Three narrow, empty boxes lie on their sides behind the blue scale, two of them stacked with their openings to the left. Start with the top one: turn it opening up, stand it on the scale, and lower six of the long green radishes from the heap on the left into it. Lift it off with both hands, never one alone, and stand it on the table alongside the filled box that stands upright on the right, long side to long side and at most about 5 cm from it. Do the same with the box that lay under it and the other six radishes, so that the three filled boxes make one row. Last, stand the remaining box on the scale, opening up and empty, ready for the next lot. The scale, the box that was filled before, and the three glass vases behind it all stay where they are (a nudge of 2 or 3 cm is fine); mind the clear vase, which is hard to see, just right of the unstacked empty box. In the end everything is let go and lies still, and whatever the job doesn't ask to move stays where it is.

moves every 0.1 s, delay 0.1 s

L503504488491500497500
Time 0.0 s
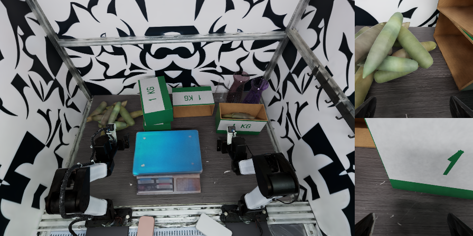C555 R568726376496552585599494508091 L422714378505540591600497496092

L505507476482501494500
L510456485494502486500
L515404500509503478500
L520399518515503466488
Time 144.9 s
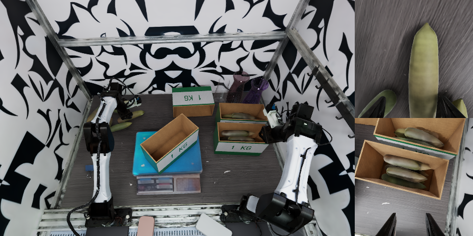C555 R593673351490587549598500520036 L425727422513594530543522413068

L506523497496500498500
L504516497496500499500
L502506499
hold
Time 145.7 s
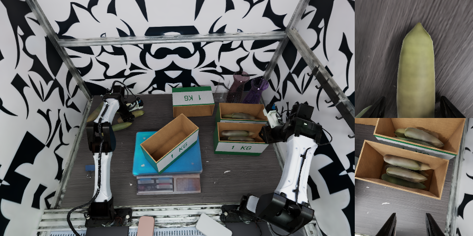C555 R593673351490587549598500520036 L427734421514595527543518412068

hold
L499501498
L499501499
hold
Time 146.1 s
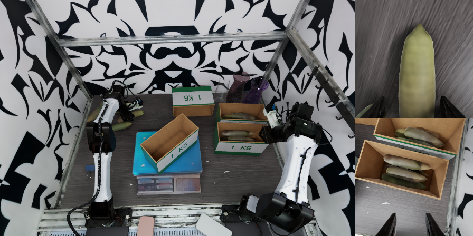C555 R593673351490587549598500520036 L427733421514595526543518412068

hold
hold
hold
hold
L500504501501500500488
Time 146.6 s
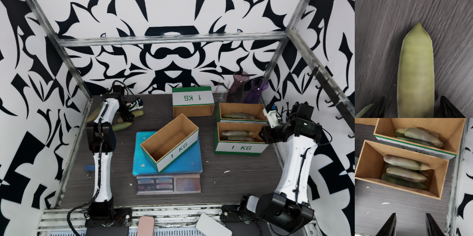C555 R593673351490587549598500520036 L427733421514596526543518412068

L500508502501500500488
L500508502501500500460
L500507501500500500460
L500507501500500500460
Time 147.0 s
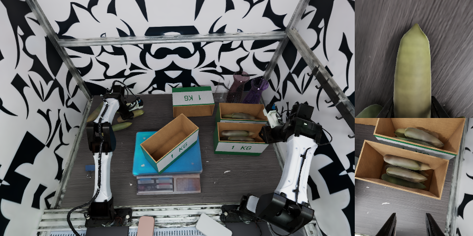C555 R593673351490587549598500520036 L427734421514595526543518412041

L500507501500500500460
L500507501500500500460
L500507501
L500507501
L500506501
L500506501
L500496495499500500490
L500485489497499500490
L501457495503496499490
L502429501508493498490
L513409486508489496490
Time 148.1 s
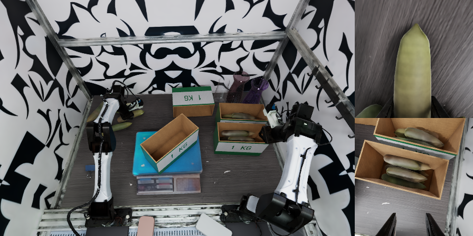C555 R593673351490587549598500520036 L427734421514595526544518412042

L525390471510488495490
L537381455511487494490
L544383447511487494490
L543394447510486493490
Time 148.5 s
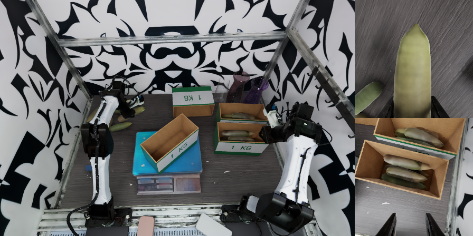C555 R593673351490587549598500520036 L435714412516594529554517417042

L539407447508485493490
L534415444506485493490
L532417442505485493490
L531415441506485492490
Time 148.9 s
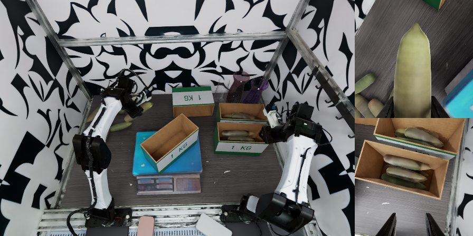C555 R593673351490587549598500520036 L451691398519591536562518424042

L529413441507485492490
L529413443509485492490
L529412446511485492490
L535433439509489495490
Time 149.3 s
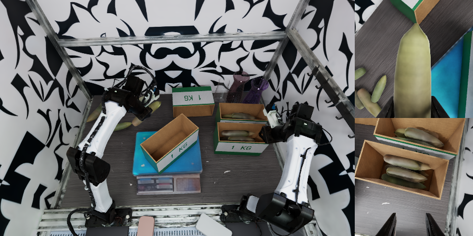C555 R593673351490587549598500520036 L466674383521589540570515430042

L539455432505492498490
L536477433501496502490
L531489441499497503490
L515492459500496503490
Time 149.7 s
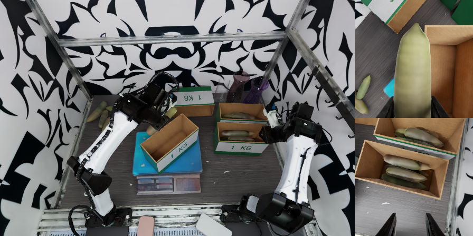C555 R593673351490587549598500520036 L486665363523589540569515429042

L504490473502496503490
L492487488504495502490
L488485495505495501490
L487485498505496501490
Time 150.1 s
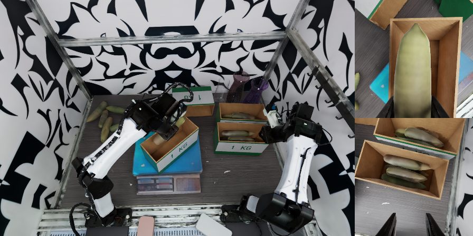C555 R593673351490587549598500520036 L492667355521590538569514429042

L488484498505497500490
L488484498505497500490
L488484498505498500490
L489484497504498500490
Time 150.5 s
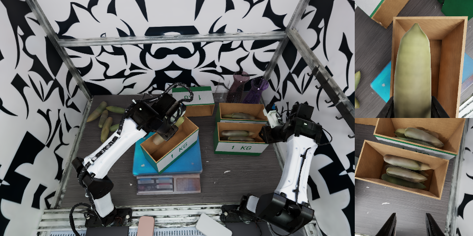C555 R593673351490587549598500520036 L491667355519590539570515430042

L491484496504499499490
L494486497503499499490
L497489498
L500494500
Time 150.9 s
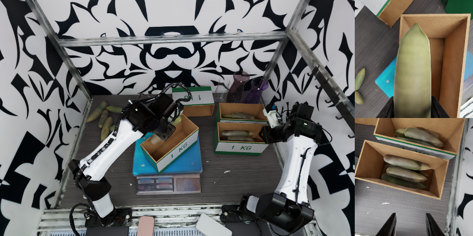C555 R593673351490587549598500520036 L489664354518589541571518432042

L502498501
L503499501
L502499501
L502500501
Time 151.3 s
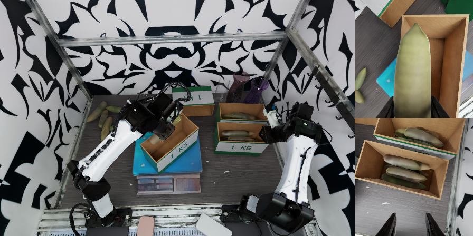C555 R593673351490587549598500520036 L489663354518589542571518432042

L502501501
L501502501
L501502501
L501502501
L501502501
L501502501
L502502501
L501502501
L501502501
L501502501
L505511504
L509521508500501499490
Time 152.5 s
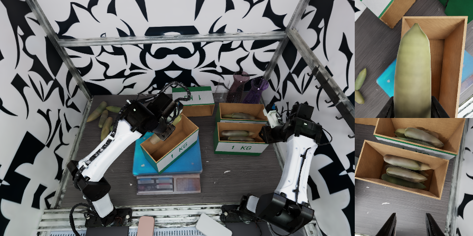C555 R593673351490587549598500520036 L489663354518589542571518432042

L510542508498501502490
L508556506496501504490
L506551504497501503490
L506542504
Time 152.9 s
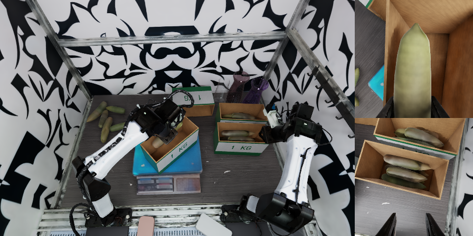C555 R593673351490587549598500520036 L490675355514591538570518431042

L506534504
L505530503502501497490
L504526502503501496490
L504522503504501495490
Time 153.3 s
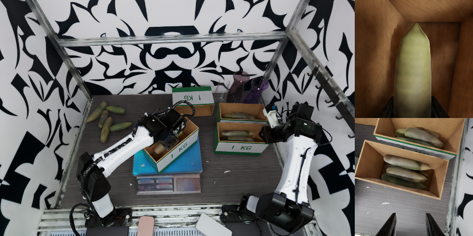C555 R593673351490587549598500520036 L490693356510593534569518430042

L502525500503501496490
L499537495498501499490
L495545491494501503490
L494540490494501504490
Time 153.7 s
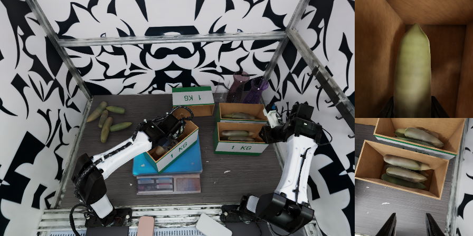C555 R593673351490587549598500520036 L490700356513591539570519431042

L499523495497501501490
L500513497
L501508498
L500508497
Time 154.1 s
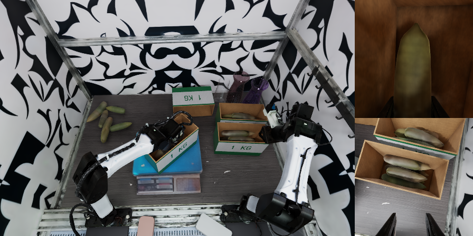C555 R593673351490587549598500520036 L489706355511592537569519431042

L499508496497501501490
L499508495497501501490
L498508495497501501490
L498507496
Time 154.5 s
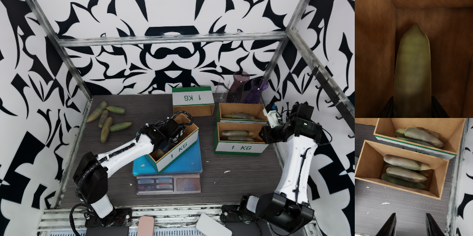C555 R593673351490587549598500520036 L490706355512592537569519430042

L498506497
L498506497
L498505497
L498505497498500501514
L498505497498500501507
L498505497498500501507
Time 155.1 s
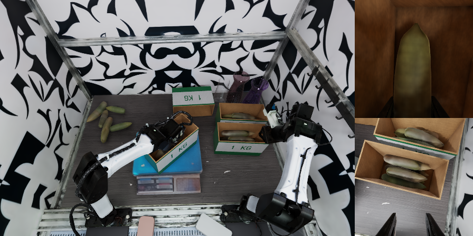C555 R593673351490587549598500520036 L490707355511593536569518430046

L499501499
hold
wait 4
L491489492497500504500
L483479485494500508500
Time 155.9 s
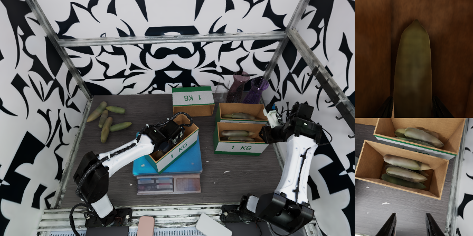C555 R593673351490587549598500520036 L489708354511593535569518430049

L484457486495500506500
L487441488497500504500
L491429492500500500500
L492425493502501498500
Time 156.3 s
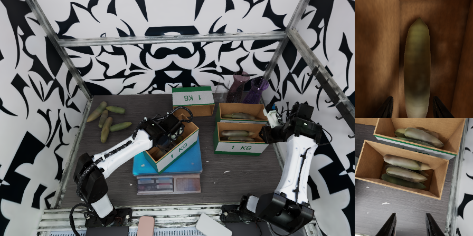C555 R593673351490587549598500520036 L487695352508595531569517429049

L496419496507506494500
L501414499512511491500
L480437515511513495507
L458461530510513500507
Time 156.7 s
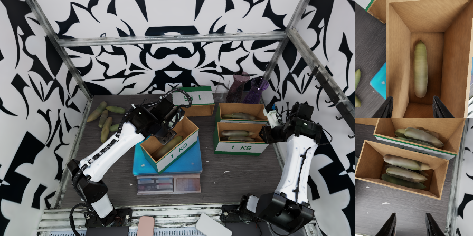C555 R593673351490587549598500520036 L489672353517591538567517428049

L435493543505511507509
L428505546504512509505
L431516542502515509505
L436524540501517508500
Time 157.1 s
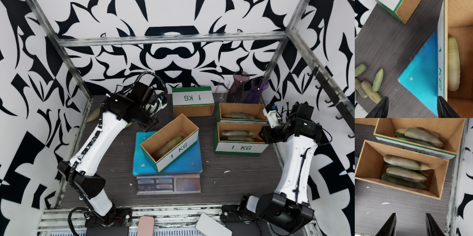C555 R593673351490587549598500520036 L471665366517590541563522425060

L440531541500517507500
L443539544498518507500
L445547544495518507500
L445550542494518506500
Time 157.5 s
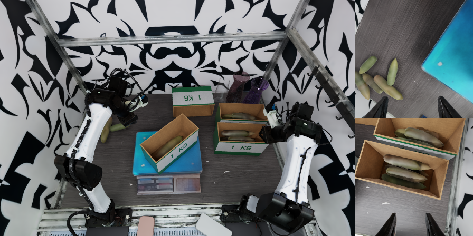C555 R593673351490587549598500520036 L445677379512594533552522418062

L445546541494516505500
L445539542496515504500
L451531541498512503500
L456529535498510503500
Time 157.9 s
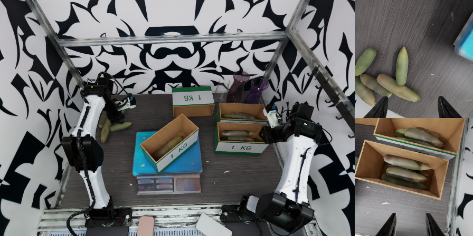C555 R593673351490587549598500520036 L424695392510597521543515411062

L470521525498508502500
L480513517499506501500
L492503507500505500500
L498498501500503499500
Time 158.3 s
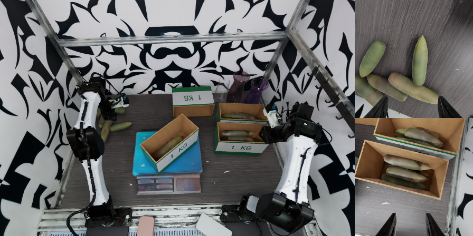C555 R593673351490587549598500520036 L413704402508598518537514408062

L500496498
L500496498
L500497499
L500497499
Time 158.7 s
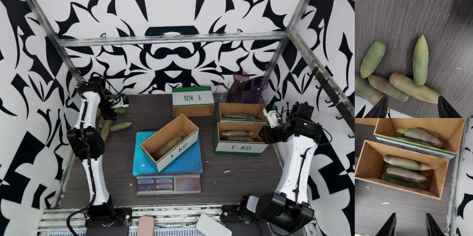C555 R593673351490587549598500520036 L413704402509598518535514407062

L500497499
hold
hold
hold
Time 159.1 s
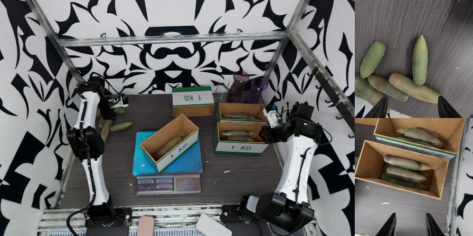C555 R593673351490587549598500520036 L413704402510598518535513407062

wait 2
L500511501497500501500
L499523502494500501500
L501542509493500501500
L502558513492500501500
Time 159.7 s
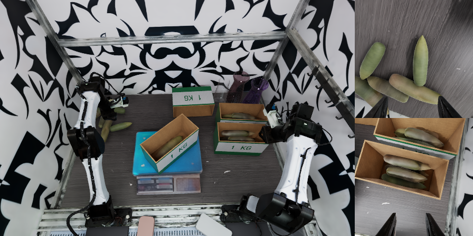C555 R593673351490587549598500520036 L413704402510598517535513407062

L503559510494500501500
L503552508497500502500
L504544502498500502500
L505542500498500502500
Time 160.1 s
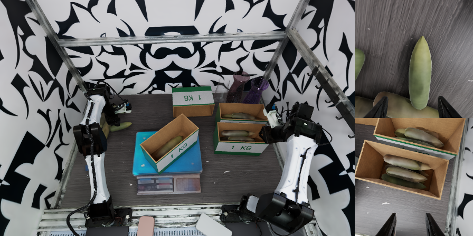C555 R593673351490587549598500520036 L413722404511599508535503406062

L506537499
L506533497497500502500
L505523498
L504515500
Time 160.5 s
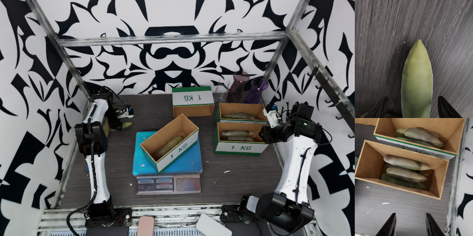C555 R593673351490587549598500520036 L414732402511599505534501406062

L503511498
L503511497
L503511496
L503511496
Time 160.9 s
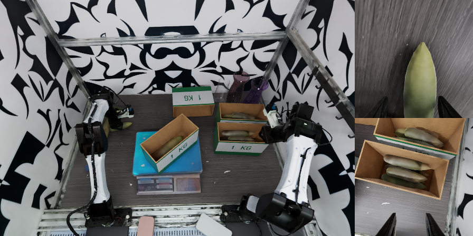C555 R593673351490587549598500520036 L414733403511599506534502406062

L502510496
L500507497
L498504498
L498501499
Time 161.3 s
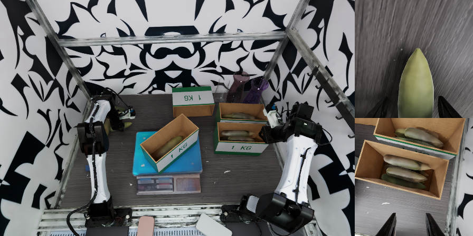C555 R593673351490587549598500520036 L415735402510599504535500406062

hold
hold
hold
L500499500500500500460
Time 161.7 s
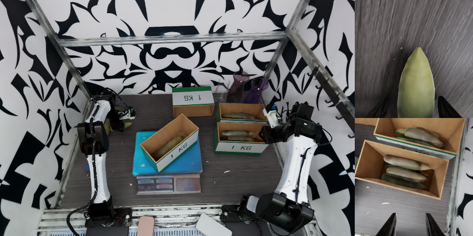C555 R593673351490587549598500520036 L415736402509599504535500406062

L499499500500500500460
L500499500500500500460
L499499501501500500464
L500499501501500500464
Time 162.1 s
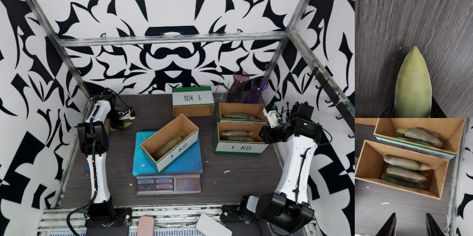C555 R593673351490587549598500520036 L415736402509599503535500406037

L500499501501500500464
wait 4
L501486493499500499490
L502473486497499498490
L507447495503496496490
L513420504510493493490
L529402497513490489490
L544393485515489486490
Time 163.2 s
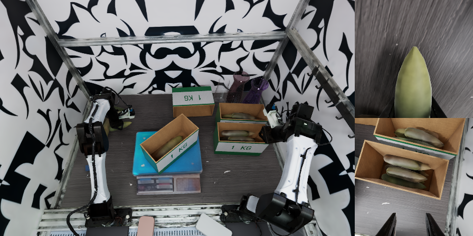C555 R593673351490587549598500520036 L416729401511599504539499408037

L559398465511489482490
L567412453507489480490
L568423452504489478490
L565428454502489478490
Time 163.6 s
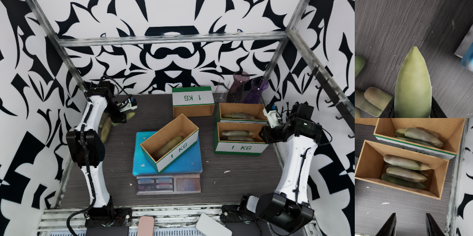C555 R593673351490587549598500520036 L431701392521596517548505412037

L563427456502490477490
L562425455501491477490
L561424454500492476490
L560424455500492476490
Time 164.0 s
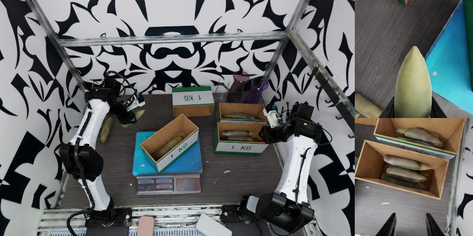C555 R593673351490587549598500520036 L447685381534592521555499416037

L558426459501491479490
L556426461502490482490
L562445454499494488490
L568465448495497493490
